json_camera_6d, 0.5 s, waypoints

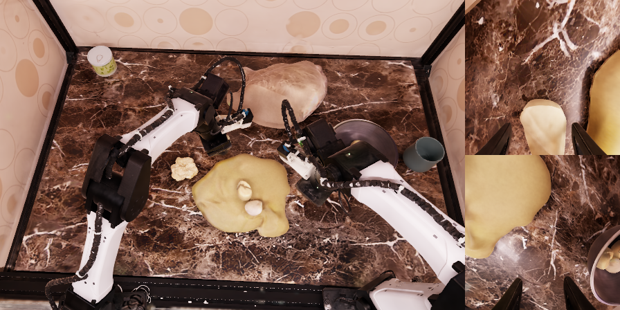R 191 69 789, 1 20 98, 67 -73 15, 45. L -36 -37 943, 24 31 92, 35 86 -38, 63. Camera 866, 0 -42 -91
{"right": {"position": [0.191, 0.069, 0.789], "rotation": [-0.744, -0.653, 0.142, 0.668, -0.730, 0.146], "gripper": 0.045}, "left": {"position": [-0.036, -0.037, 0.943], "rotation": [0.905, -0.414, -0.098, 0.350, 0.856, -0.381], "gripper": 0.063}}

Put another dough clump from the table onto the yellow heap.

{"right": {"position": [0.252, 0.022, 0.799], "rotation": [-0.552, -0.819, 0.156, 0.832, -0.553, 0.041], "gripper": 0.045}, "left": {"position": [-0.034, -0.034, 0.950], "rotation": [0.902, -0.418, -0.104, 0.349, 0.851, -0.392], "gripper": 0.049}}
